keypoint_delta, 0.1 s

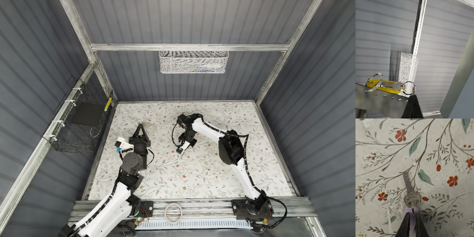R 41 873 427, -21 94 -25, -85 -4 53, 9. L -175 580 396, -9 -21 97, -15 -96 -22, 2. Camera 900, 0 79 61, 100 0 0

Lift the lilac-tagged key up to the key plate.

R499504500498499499506500494 L500500500501505501499496499
